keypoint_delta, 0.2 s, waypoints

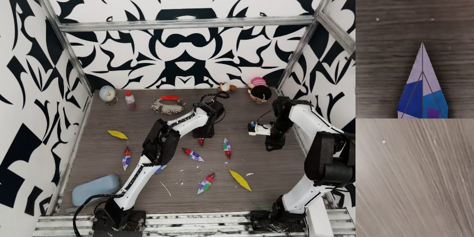R 401 784 444, -1 100 -3, 36 3 93, 57. L 109 863 536, -1 98 19, 100 1 2, 37. Camera 882, -1 80 60, 100 1 0

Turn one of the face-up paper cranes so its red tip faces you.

R463499481514500494487499510 L500504499509501500487499500
